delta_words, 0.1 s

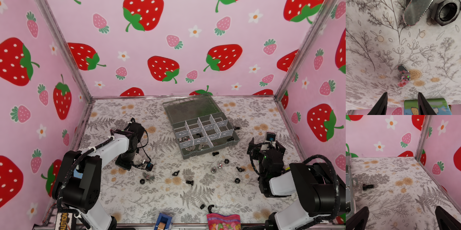R 398 785 484, 29 22 93, 96 -12 -27, 96. L -228 839 414, -27 96 11, -34 2 -94, 44. Camera 900, -2 77 64, 100 2 0

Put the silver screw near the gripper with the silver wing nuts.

R right 0 L down 2 near 2 tipnear 1 open 1
